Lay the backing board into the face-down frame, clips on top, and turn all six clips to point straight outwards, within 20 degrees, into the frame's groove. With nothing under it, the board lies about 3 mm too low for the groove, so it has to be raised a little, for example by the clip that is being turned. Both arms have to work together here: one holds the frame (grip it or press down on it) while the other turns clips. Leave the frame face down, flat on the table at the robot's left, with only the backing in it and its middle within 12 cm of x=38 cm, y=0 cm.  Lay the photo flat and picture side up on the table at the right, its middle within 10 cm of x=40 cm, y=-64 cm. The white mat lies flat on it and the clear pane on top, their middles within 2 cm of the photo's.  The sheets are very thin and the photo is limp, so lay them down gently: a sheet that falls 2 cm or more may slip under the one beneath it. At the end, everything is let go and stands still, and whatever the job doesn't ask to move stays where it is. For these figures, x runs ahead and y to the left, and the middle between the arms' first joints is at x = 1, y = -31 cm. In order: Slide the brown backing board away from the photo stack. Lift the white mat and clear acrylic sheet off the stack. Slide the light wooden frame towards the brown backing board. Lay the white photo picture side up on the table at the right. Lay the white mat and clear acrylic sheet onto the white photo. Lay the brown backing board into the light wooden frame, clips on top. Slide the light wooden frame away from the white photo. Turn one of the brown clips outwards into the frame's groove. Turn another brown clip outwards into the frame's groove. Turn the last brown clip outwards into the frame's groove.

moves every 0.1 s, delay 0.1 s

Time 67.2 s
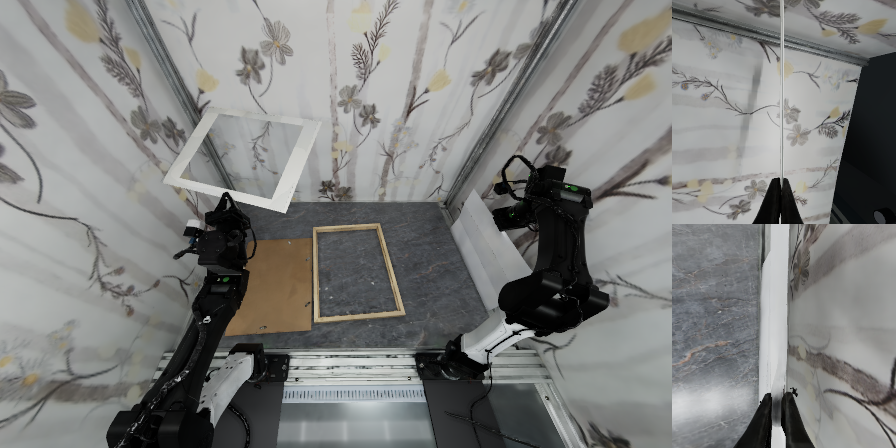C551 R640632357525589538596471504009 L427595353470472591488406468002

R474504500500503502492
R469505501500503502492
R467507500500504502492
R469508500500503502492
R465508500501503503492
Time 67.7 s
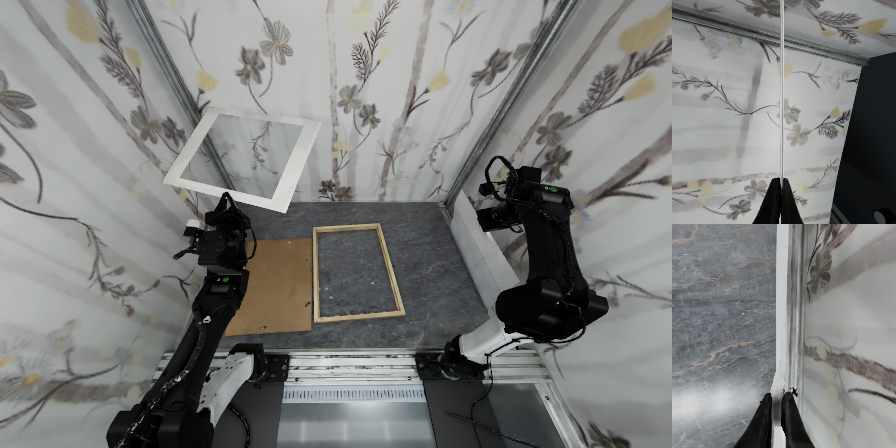C551 R627634357524589538596473504009 L427595353470472591488406468002

R466509501501504502492
R464510500501504502492
R462513501501503502492
R463515501501504502492
R465515501501504501492
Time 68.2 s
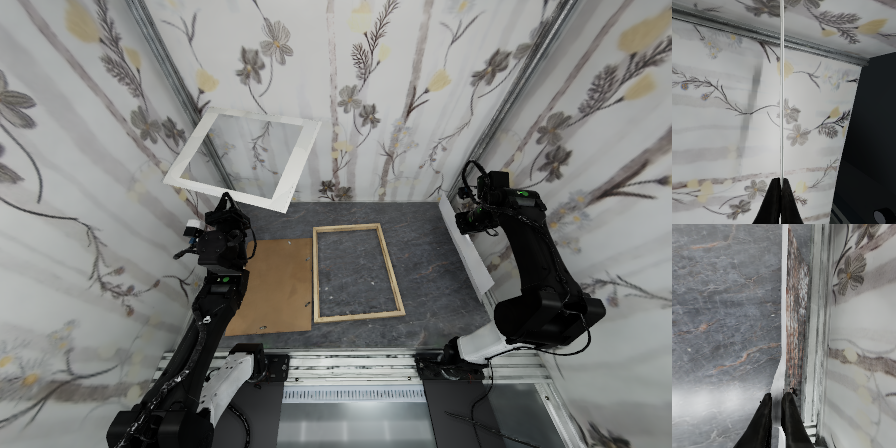C551 R612638357521590539597476505009 L427595353470472591488406468002

R465517502501505501492
R465520502501505500492
R468520501501505500492
R469522501501505500492
R470523502502505500492
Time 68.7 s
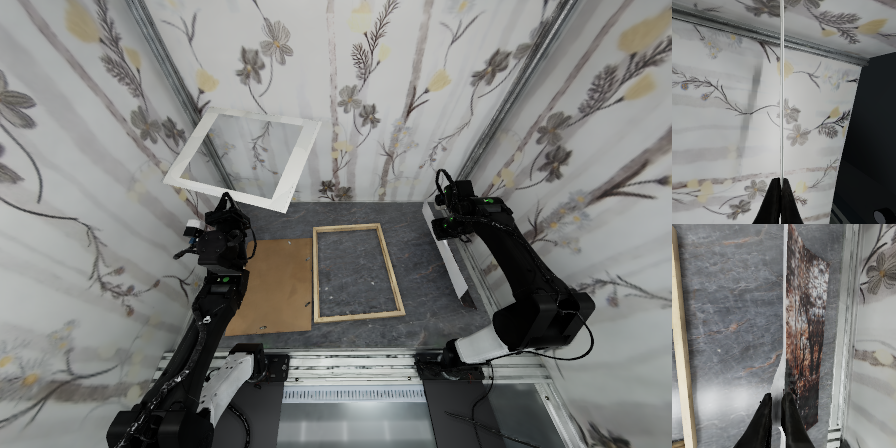C551 R596646357520590538597477506009 L427595353470472591488406468002

R472523502502505499492
R472525502502504499492
R472528503502505499492
R474529503502505499492
R475533503501504499492
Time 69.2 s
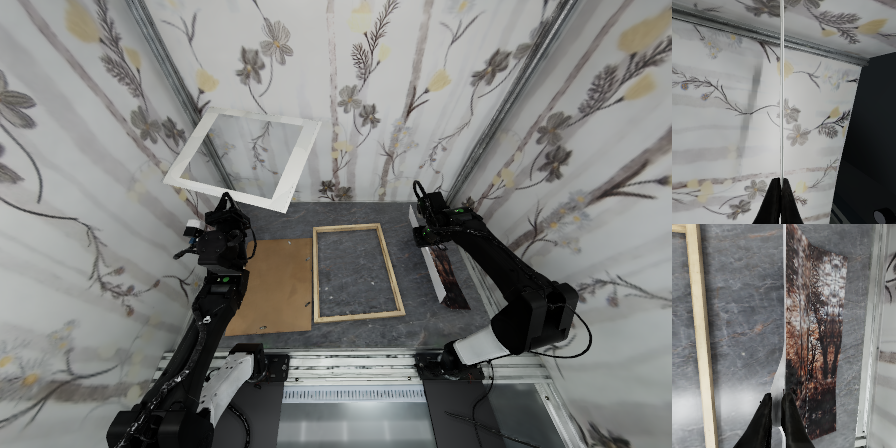C551 R583655356520590539597477505009 L427595353470472591488406468002

R476538504501504499492
R478540505500504498492
R482545505499504498492
R485547505500504498492
R490546504500504498492
